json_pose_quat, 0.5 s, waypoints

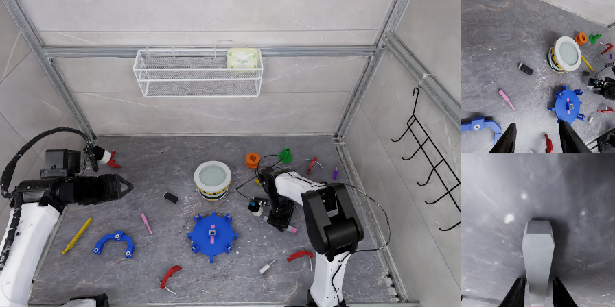R 291 -247 14, -10 -23 -97, 91 -42 0, 29. L 298 251 249, 53 -42 -74, -9 -89 44, 44. Camera -120 -51 885, 65 -1 -76, -2 -100 0
{"right": {"position": [0.291, -0.247, 0.014], "rotation": [0.069, 0.837, 0.533, -0.105], "gripper": 0.029}, "left": {"position": [0.298, 0.251, 0.249], "rotation": [0.231, 0.932, 0.021, 0.279], "gripper": 0.044}}

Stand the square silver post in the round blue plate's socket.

{"right": {"position": [0.292, -0.248, 0.014], "gripper": 0.023}, "left": {"gripper": 0.043}}
